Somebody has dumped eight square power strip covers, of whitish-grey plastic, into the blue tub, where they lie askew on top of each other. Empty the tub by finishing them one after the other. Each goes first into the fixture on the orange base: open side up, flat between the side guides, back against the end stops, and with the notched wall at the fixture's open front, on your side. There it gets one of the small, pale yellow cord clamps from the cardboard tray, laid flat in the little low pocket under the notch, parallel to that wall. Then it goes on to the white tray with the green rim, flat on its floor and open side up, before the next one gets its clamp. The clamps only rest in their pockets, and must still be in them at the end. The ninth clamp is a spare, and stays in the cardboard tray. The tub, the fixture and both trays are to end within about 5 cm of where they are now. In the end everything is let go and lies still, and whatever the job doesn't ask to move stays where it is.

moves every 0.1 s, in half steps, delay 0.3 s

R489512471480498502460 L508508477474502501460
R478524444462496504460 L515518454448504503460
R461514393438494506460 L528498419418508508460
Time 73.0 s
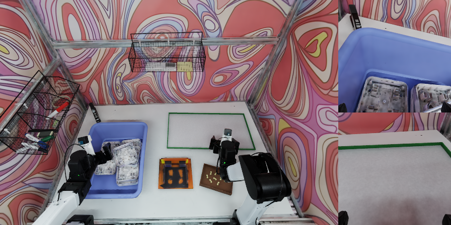C549 R568698380520533592598498480093 L414679359497537593597479512093

R445506357422490506464 L537484390399510512460
R443492331412490503474 L538468376389510517468
R447484320407492499491 L531468368386510522487
R447466320409492497500 L531454386398510523500
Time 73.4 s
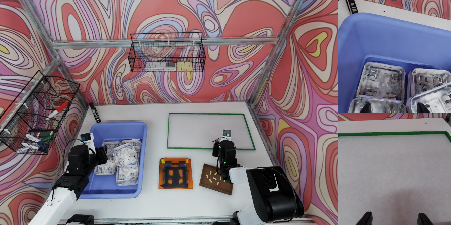C549 R563697372515546587599497484035 L418676355500555583598483511036

R445444321415492497500 L533434406412510523500
R446426329423492494500 L533434444440510518500
R453422336429494491500 L532440475461508514500
R461432353435494489500 L509472475475504513500
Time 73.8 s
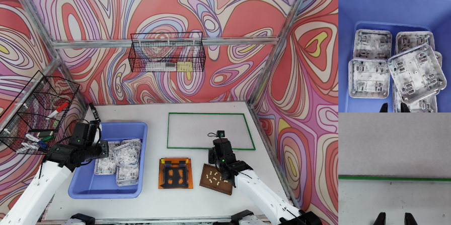C549 R548685351504574567600497498018 L430660345503587549600494505013

R459436370440492488500 L497490472483500510500
R457442410459490494500 L487504471487498509500
R456448442476490498500 L488502479491496507500
R480470466486496499500 L491498487495498507500
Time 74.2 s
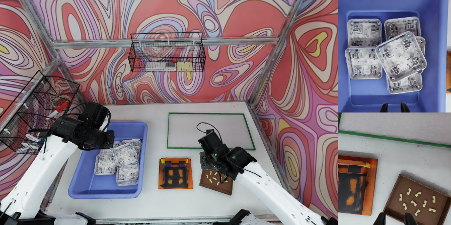C549 R535668333498589546600498509018 L435653345502593537600498500013

R496486476492500499500 L491496491496498504500
R508496483494502497500 L493496495
R507496487 L496498496
R505494489
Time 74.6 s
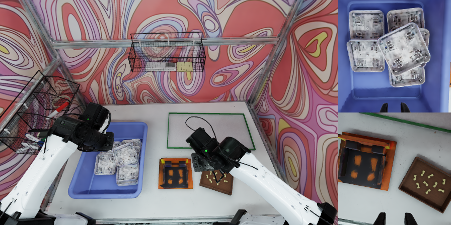C549 R528662328495592539599499515018 L434653343500594534600500501013

R503494490
R501494494
R502496496
hold
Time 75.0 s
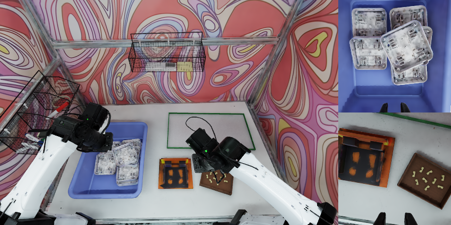C549 R529662327496593537599499514018 L434653342498594533600501502013

hold
hold
hold
hold
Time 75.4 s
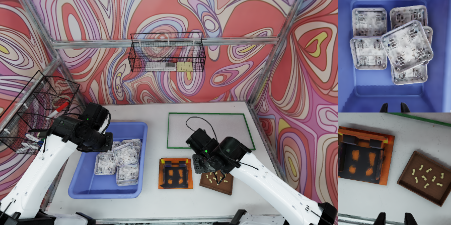C549 R529662326497593536599498514018 L434653342498594533600501502013

L515510513506528501513
L531520525513556505513
L541542524515580507508
L546556515515592507500
L547558509517596506500
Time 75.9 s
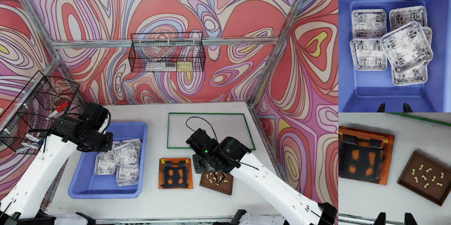C549 R529662326497593536599498514018 L434654344500594535600502494025

L547554511519596504500
L547554511520596502500
L547556511520594502500
L545558507518592500500
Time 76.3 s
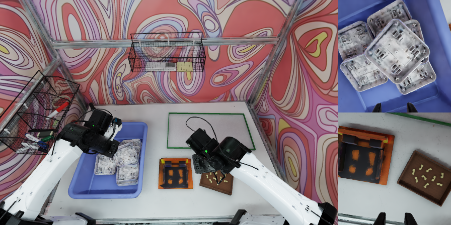C549 R529662326497593536599498514018 L438663344507593535591508459026

L543556506518590498500
L530554499510570497500
L518554494504550498500
L512538495500530496500
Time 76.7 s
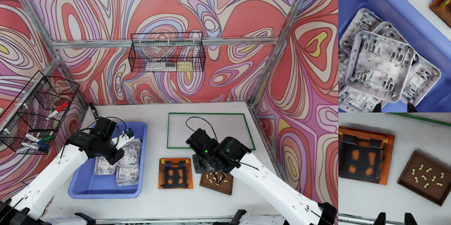C549 R529662326497593536599498514018 L445675344521592532561514422026

L510524497499518494500
L508512499499510494500
L506510497499508494500
L505510493497506494500
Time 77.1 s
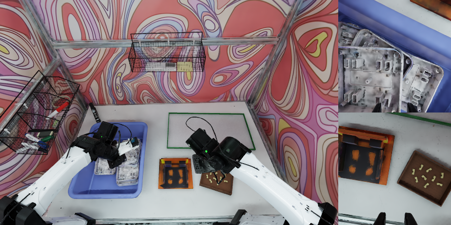C549 R529662326497593536599498514018 L446681344525592529545515412026

L505512493497506494500
L503510494497504494500
L502504496
hold
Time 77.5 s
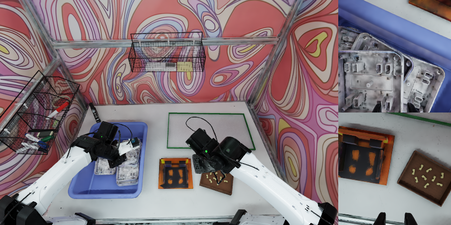C549 R529662326496593536599498514018 L447682344527592529543515411026

hold
hold
hold
hold
